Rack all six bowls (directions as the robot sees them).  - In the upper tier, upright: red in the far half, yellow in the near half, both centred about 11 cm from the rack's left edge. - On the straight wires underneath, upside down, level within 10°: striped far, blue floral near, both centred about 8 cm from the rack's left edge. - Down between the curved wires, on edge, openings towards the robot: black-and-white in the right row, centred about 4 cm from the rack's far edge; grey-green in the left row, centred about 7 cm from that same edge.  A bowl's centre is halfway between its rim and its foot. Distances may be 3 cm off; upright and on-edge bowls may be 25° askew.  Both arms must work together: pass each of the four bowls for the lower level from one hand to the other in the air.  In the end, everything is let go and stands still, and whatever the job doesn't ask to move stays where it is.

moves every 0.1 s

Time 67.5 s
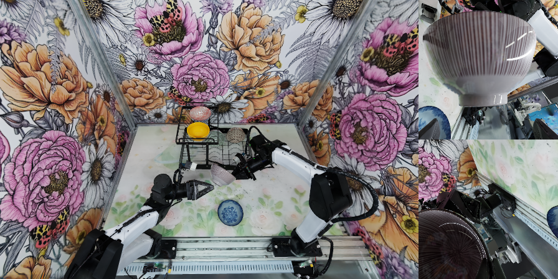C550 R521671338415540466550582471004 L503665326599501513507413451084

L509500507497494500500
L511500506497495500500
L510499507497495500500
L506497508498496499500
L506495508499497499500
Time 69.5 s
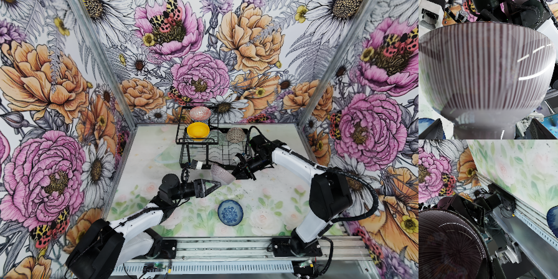C550 R521672338415540466550582471004 L509665329598501518510412454078

hold
L500502500500500500460
L500502500500500500460
L500502500500500500460
L499500499500500500468
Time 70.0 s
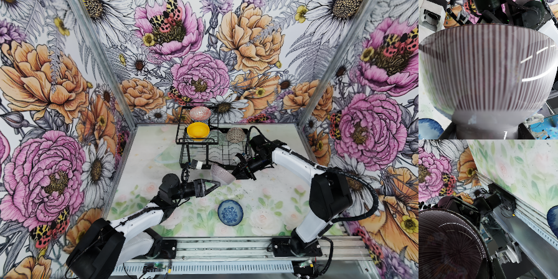C550 R521671338415540466550582471004 L509665329598501519510411455048

L500500499500500500468
L500500499500500500468
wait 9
R500501500500500500514
hold
hold
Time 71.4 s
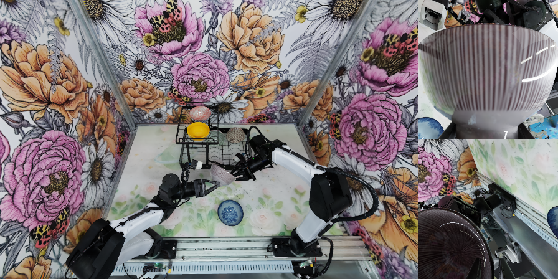C550 R521671338415540466549582472017 L509666329598502519510411456048

R501501500500500500490
R501501499499500499489
R501501499499500499495
hold
hold
hold
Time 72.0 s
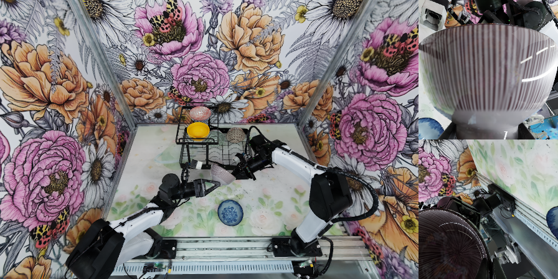C550 R521672338415540466550582472005 L509665329598502519510411456048

R500500500500500500516
R500500500500500500516
R501500500500500500510
hold
hold
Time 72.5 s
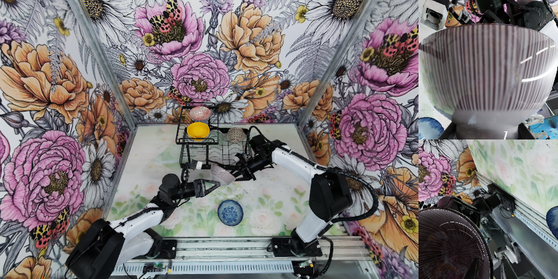C550 R521672338415540466550582472020 L509666329598502519510411456048

hold
R504498502500501500505 L499500500
R508497503500501500505 L497501501499499500490
R523489509 L486505507493496502490
R538483515 L475508514488492503490
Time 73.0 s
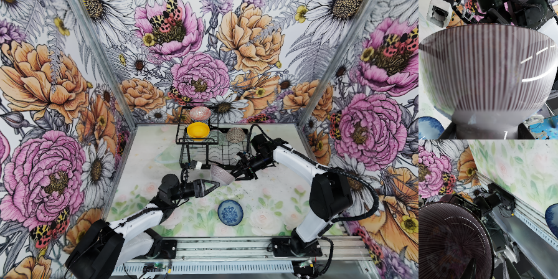C550 R525669340414540468549583474025 L508665330598502521511411456048

R541493512508498496500 L462512521479487505490
R536508500514494492500 L455517523472485506490
R524526485522487486505 L451521523464484504490
R517533481529483483505 L449519523460483502490
R512539479534481481506 L450512523458483498490
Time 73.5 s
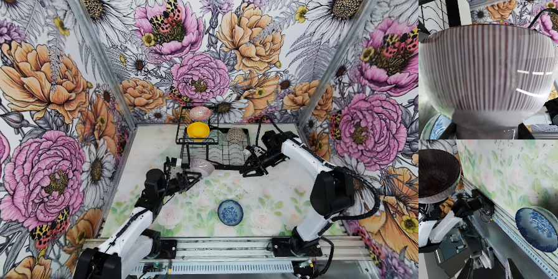C550 R535671341421555472558581498030 L488669341589515543521403489048

R507542481537479481500 L451507521457483495490
R503545486538479482500 L454504519456484491490
R501546492538479483500 L456505519455485488490
R499544495537481485500 L458505520454486484490
R498541498537482487500 L459504521455487481490
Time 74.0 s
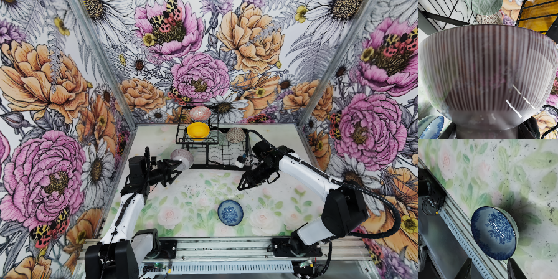C550 R534685332441578480565560547033 L467670355577530556508408538048

R497536501535484490500 L463501524456489478490
R495532503533485491500 L466500526457491476490
R495527506529489493500 L471499530457493475490
R495523507525491495500 L474499533458495474490
R498515510518496497500 L479500535459496473490
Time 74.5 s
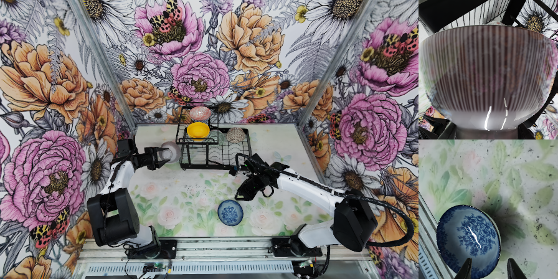C550 R532695328451587496556535575033 L451671374576539552483434574048

R499509511513499498500 L482502536459497473490
R500505510509500499500 L487503535461498473490
R502505506506501499500 L490503534462499474490
R502506504504501499500 L495502527465499476490
R503506503503501499500 L498501522467499477490
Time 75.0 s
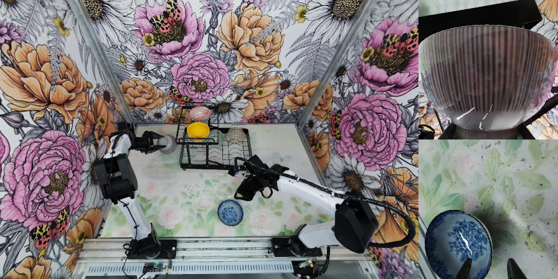C550 R532696330452588502555529578033 L442676396580542542472465589048

R502504502 L502499513470500479490
R500502502 L504498509473500480490
L506497505474500481490
L507497503475500481490
L509495499477500482490
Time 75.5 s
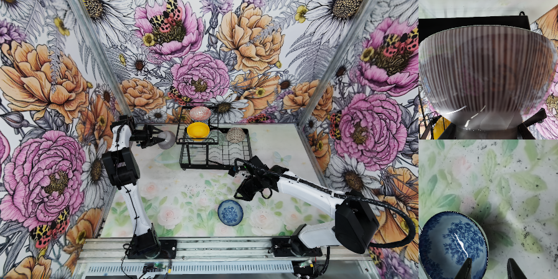C550 R532697331452588504556527579033 L438679408583542536470480593048

L510495494479499483490
L511493487481499484490
L511491485483499485490
L510490485485499486490
L510491486486499486490
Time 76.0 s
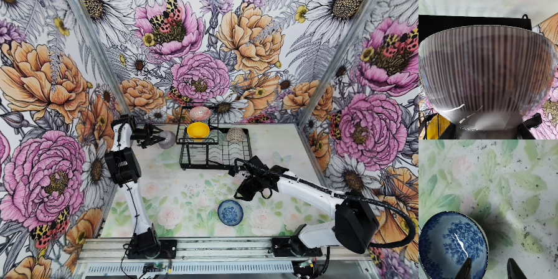C550 R532697331452588504556527579033 L439679409584542534469486594048

L510492487486499486490
L510492487487500486490
L509493488487500488490
L507495488489500490490
L506496489491500493490
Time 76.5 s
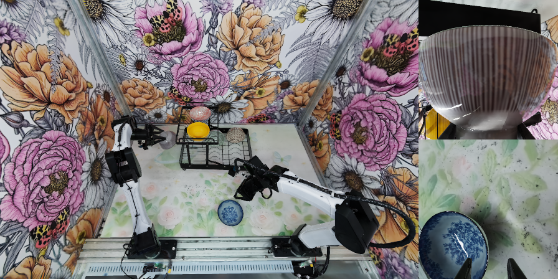C550 R532697331452588504556527579033 L440678408587537532468495595048

L505497490493500495490
L503499492494500497490
L502500494496500499490
L501501496497500500490
L500501498
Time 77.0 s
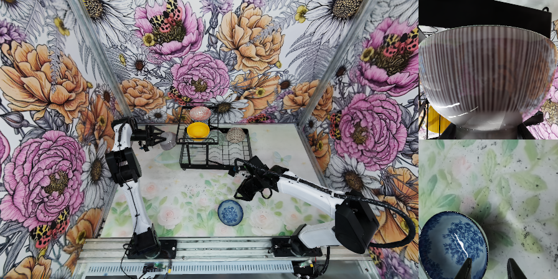C550 R532697331452588504556527578033 L441677406589535530468501595048

hold
hold
hold
hold
R499508496 L505501501500501500490
R498516493 L510501502
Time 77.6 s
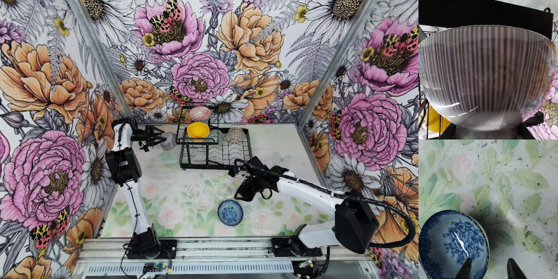C550 R532698330453588503556528578033 L441677406589535529468502595048

R496526491 L525502505500504498490
R493530493 L537501509501506497490
R491528498503502502495 L546496512503507497490
R490525503504502502495 L549496515504508495490
R490517508504502502494 L548498516503507494490
